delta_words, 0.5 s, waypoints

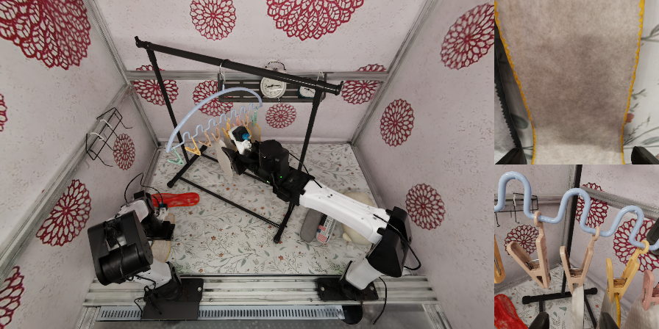R -56 468 465, -72 8 69, 68 -13 72, 38. L -353 844 305, 0 100 -5, 100 0 -1, 75. Camera 865, 0 77 64, 100 0 0

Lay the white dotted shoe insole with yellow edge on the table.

R right 0 tipaway 0 close 1 L right 8 up 50 away 42 tipaway 17 cw 1 tipright 1 close 1
